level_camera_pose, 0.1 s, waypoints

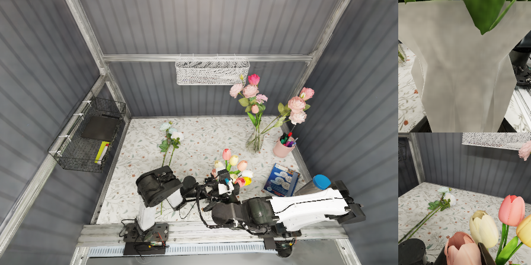R 66 587 269, -29 18 94, 95 -5 31, 28. L 114 798 285, 99 12 9, 9 1 -100, 61. Camera 891, 0 78 63, 100 0 0
R516647317471518594595495531028 L529700321599512509509501400061

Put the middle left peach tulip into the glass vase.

R518645317473517595594481530000 L528701321599514510510499401044
